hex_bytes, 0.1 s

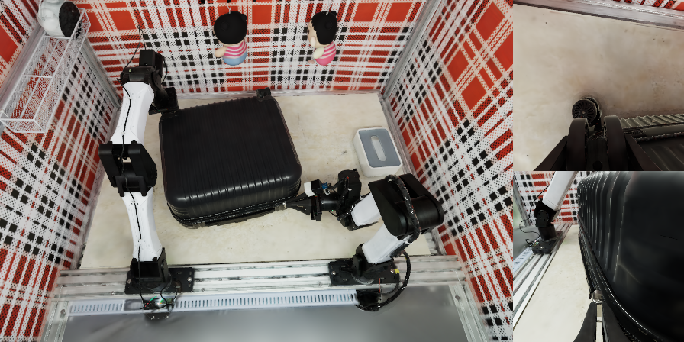R 99 827 365, -100 9 -1, 0 4 100, 8. L -307 745 683, -4 91 41, 99 -3 17, 45. Camera 930, 0 86 50, 100 1 0

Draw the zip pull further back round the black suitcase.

7FE7DB7F181C809800C53800800800800800800FD9
